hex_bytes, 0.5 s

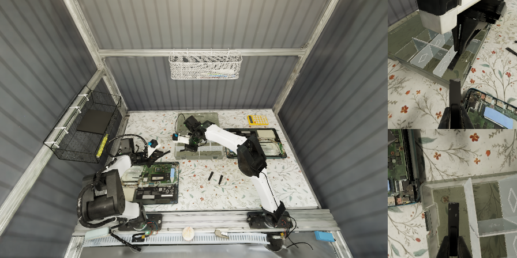R -54 791 494, -45 89 7, 11 -2 99, 9. L -186 756 439, 78 46 43, 48 3 -88, 10. Camera 876, -1 78 63, 100 1 0

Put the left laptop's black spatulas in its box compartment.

7977FD8C67FE7FC801FFF7FC8057FE7F98077FFFFF
